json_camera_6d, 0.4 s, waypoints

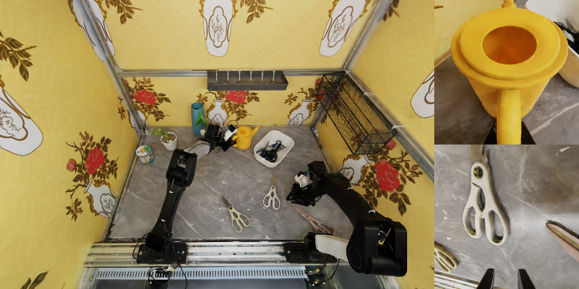R 338 254 825, -34 52 78, 90 43 11, 20. L 98 -17 1078, 79 -1 62, 46 67 -58, 14. Camera 888, -1 -63 -77
{"right": {"position": [0.338, 0.254, 0.825], "rotation": [0.279, -0.741, 0.610, 0.896, 0.429, 0.111], "gripper": 0.020}, "left": {"position": [0.098, -0.017, 1.078], "rotation": [0.412, -0.738, -0.535, 0.462, 0.675, -0.575], "gripper": 0.014}}

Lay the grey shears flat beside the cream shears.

{"right": {"position": [0.337, 0.253, 0.825], "rotation": [0.275, -0.738, 0.616, 0.896, 0.429, 0.114], "gripper": 0.020}, "left": {"position": [0.096, -0.017, 1.074], "rotation": [0.424, -0.738, -0.526, 0.460, 0.675, -0.577], "gripper": 0.000}}
